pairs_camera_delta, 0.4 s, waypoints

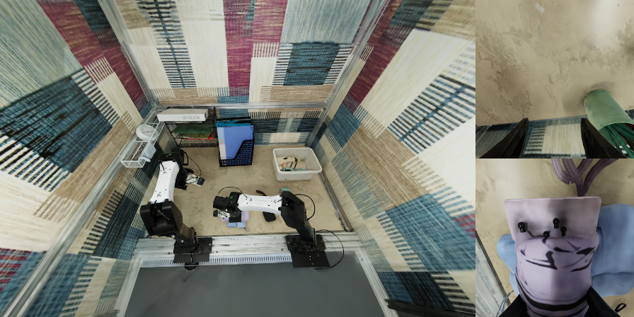R -14 332 809, 2 56 83, -5 -83 56, 46. L -288 144 792, -1 58 81, -21 79 -57, 60. Camera 889, -1 -63 -78

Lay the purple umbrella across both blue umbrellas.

R: position x=+0 y=+1 z=+1 rotation rx=+0.0 ry=+0.2 rz=+0.3 grip=-12 | L: rotation rx=+0.0 ry=+0.1 rz=+0.1 grip=+1
